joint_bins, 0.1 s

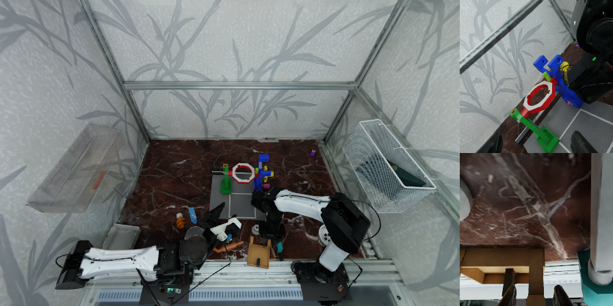R joints 45 99 58 -67 -24 52, 96 -104 49, -51 8 -86, -18 -98 2, 32. L joints -84 41 24 11 -51 33, 152 65 260, 84 -54 -7, -47 -64 -61, 56. Camera -111 61 894, 64 -1 -77, -1 -100 0

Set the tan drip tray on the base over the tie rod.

128 128 128 128 128 128 86 128 128 128 128 128 128 154
